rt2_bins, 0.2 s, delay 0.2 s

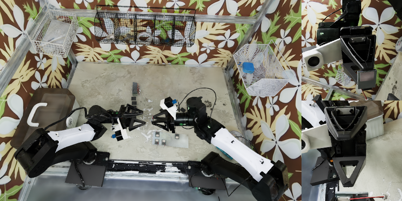R 137 -17 265, -1 97 -25, 95 -7 -31, 28. L 138 43 274, 0 -99 17, -27 -17 -95, 64. Camera -169 -16 926, 52 3 -85, 9 -100 2

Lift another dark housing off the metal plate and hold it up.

0 128 128 127 128 129 128 213 128 128 128 128 127 128 73
